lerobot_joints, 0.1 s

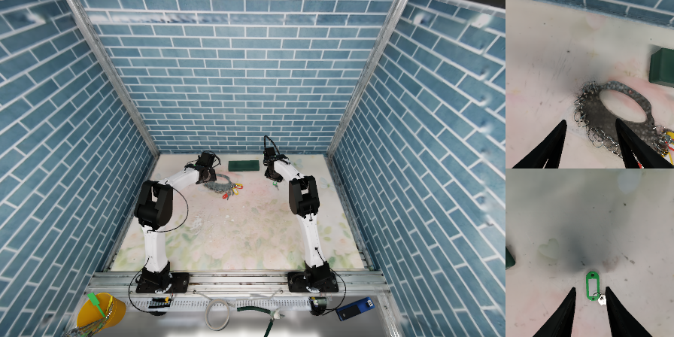R joints 17 138 116 -52 15 39, 521 -195 35, 32 -16 -93, -43 -90 1, 40. L joints -18 121 89 -29 -17 -28, 498 197 71, 54 14 -83, 26 -97 0, 65. Camera -131 -50 894, 65 -1 -76, -1 -100 1
{"right_j1.pos": 16.6, "right_j2.pos": 138.0, "right_j3.pos": 116.1, "right_j4.pos": -51.8, "right_j5.pos": 14.7, "right_j6.pos": 39.1, "right_grip.pos": 43, "left_j1.pos": -17.5, "left_j2.pos": 120.6, "left_j3.pos": 89.2, "left_j4.pos": -29.5, "left_j5.pos": -17.3, "left_j6.pos": -28.4, "left_grip.pos": 70}

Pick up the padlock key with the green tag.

{"right_j1.pos": 16.0, "right_j2.pos": 139.2, "right_j3.pos": 115.3, "right_j4.pos": -49.3, "right_j5.pos": 14.6, "right_j6.pos": 38.5, "right_grip.pos": 42, "left_j1.pos": -17.5, "left_j2.pos": 120.6, "left_j3.pos": 89.2, "left_j4.pos": -29.5, "left_j5.pos": -17.3, "left_j6.pos": -28.4, "left_grip.pos": 70}
